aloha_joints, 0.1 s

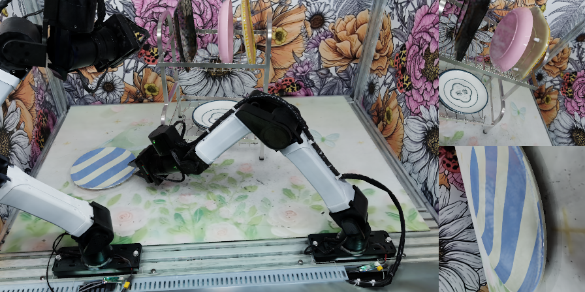R joints 64 134 84 22 3 92, 282 246 57, 44 77 -47, -23 -41 -88, 33. L joints -73 53 98 -63 -42 -50, 159 164 490, 84 -49 -24, -28 -76 58, 36. Camera -556 42 763, 79 -4 -61, -6 -100 -1
[-1.282, 0.921, 1.702, -1.103, -0.727, -0.867, 0.38, 1.112, 2.334, 1.459, 0.390, 0.046, 1.604, 0.35]

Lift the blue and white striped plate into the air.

[-1.282, 0.921, 1.702, -1.103, -0.727, -0.868, 0.40, 1.110, 2.379, 1.481, 0.414, 0.044, 1.602, 0.36]
